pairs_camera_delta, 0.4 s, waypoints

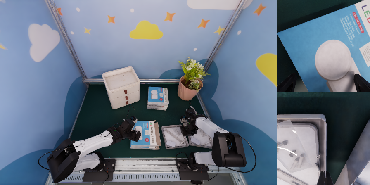R 354 321 870, -1 66 75, 100 -7 7, 2. L -31 293 832, 44 24 86, 86 17 -49, 92. Camera 897, 1 -65 -76

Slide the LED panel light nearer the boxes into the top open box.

R: position x=+0 y=-18 z=-38 grip=-2 | L: position x=-18 y=+22 z=+8 rotation rx=-2.8 ry=-4.1 rz=+3.1 grip=+1
